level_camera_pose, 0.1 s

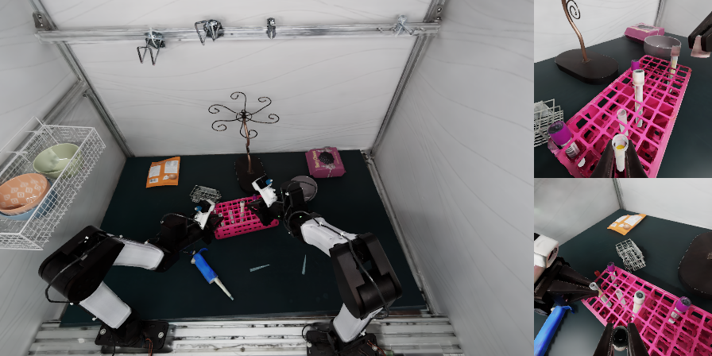R -59 722 484, -81 39 44, 56 27 79, 14. L -181 789 476, 64 33 70, 74 -1 -67, 11. Camera 876, -1 77 64, 100 1 0
R485681371419539544556527579014 L455697369564533570574499433011

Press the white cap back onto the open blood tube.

R472680369412537531545539581000 L455697369563532571575500434000
